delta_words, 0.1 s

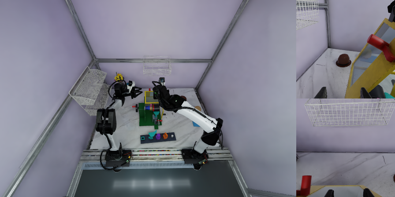R 88 515 499, -4 37 93, 100 0 4, 30. L -60 600 566, 97 0 24, 24 -3 -97, 37. Camera 892, 1 78 62, 100 -1 0

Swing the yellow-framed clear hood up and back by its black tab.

R left 4 up 14 away 45 tipaway 1 close 10 L right 0 tipaway 0 open 1
